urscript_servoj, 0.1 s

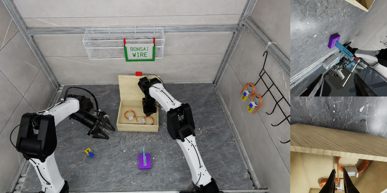R joints 26 144 134 -78 -5 109, 442 -75 64, -1 9 -100, -99 -13 0, 17. L joints -9 109 78 -79 56 -7, 270 117 149, -31 -80 -52, 32 -60 73, 55. Camera -129 -58 885, 65 0 -76, -1 -100 -1
servoj([0.4587, 2.5168, 2.3444, -1.3651, -0.0788, 1.8956]) # right
rq_move(210) # right
servoj([-0.1573, 1.9092, 1.3655, -1.3782, 0.9847, -0.1282]) # left
rq_move(107) # left

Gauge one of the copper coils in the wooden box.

servoj([0.4633, 2.5301, 2.3117, -1.3163, -0.0690, 1.8996]) # right
rq_move(212) # right
servoj([-0.1573, 1.9092, 1.3655, -1.3773, 0.9847, -0.1304]) # left
rq_move(105) # left
